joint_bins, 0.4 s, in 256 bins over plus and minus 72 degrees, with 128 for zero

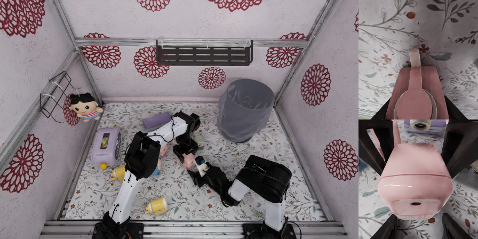R joints 50 113 24 63 10 5, 281 -14 16, 70 58 -42, 64 -77 0, 61. L joints -37 133 113 -76 13 -72, 318 23 52, -21 -12 -97, 58 -82 -2, 57. Camera -131 59 879, 65 0 -76, 0 -100 0

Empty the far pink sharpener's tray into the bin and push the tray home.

127 129 128 128 127 128 172 128 128 128 128 128 128 131
